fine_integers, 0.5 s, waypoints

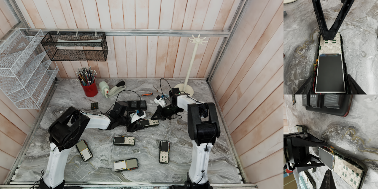R 377 -145 54, -1 74 -67, 19 -66 -73, 0. L 363 -76 16, 16 -81 -57, -98 -19 0, 54. Camera -120 -73 870, 64 -1 -77, -1 -100 0
37730,-14469,5409,-23008,-2212,-832,0,36281,-7565,1556,18162,-15036,9548,5388

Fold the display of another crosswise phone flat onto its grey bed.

38172,-15472,8070,-22558,-2732,-1715,0,36641,-7484,5803,18135,-15042,9541,8174
